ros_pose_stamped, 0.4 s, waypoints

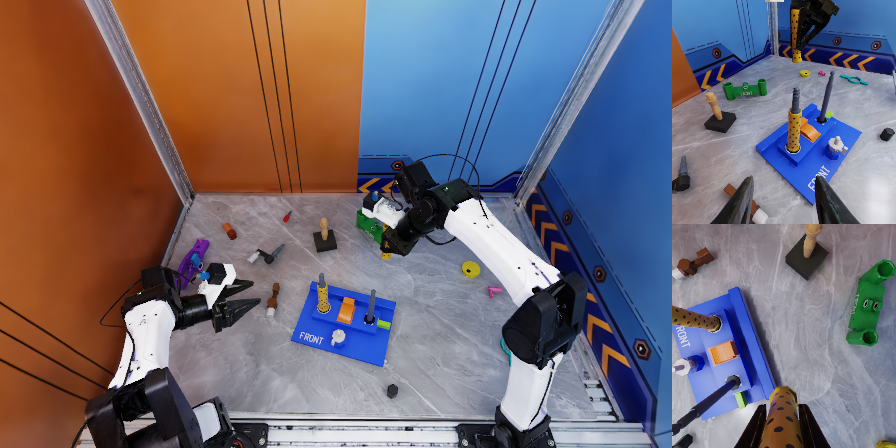R 372 -66 216, 25 37 -90, 81 -58 -1, 21. L 247 243 204, 46 -85 -25, -88 -47 -1, 46. Camera -135 49 872, 66 1 -75, 1 -100 -1
right_pose: {position: {x: 0.3720, y: -0.0656, z: 0.2155}, orientation: {x: -0.867, y: -0.444, z: -0.198, w: 0.109}}
right_gripper: {position: 0.0208}
left_pose: {position: {x: 0.2474, y: 0.2431, z: 0.2036}, orientation: {x: 0.676, y: -0.411, z: 0.526, w: 0.312}}
left_gripper: {position: 0.0461}

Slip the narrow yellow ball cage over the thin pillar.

right_pose: {position: {x: 0.2808, y: -0.0297, z: 0.2635}, orientation: {x: -0.774, y: -0.573, z: -0.217, w: 0.156}}
right_gripper: {position: 0.0000}
left_pose: {position: {x: 0.2474, y: 0.2430, z: 0.2036}, orientation: {x: 0.676, y: -0.411, z: 0.526, w: 0.312}}
left_gripper: {position: 0.0466}
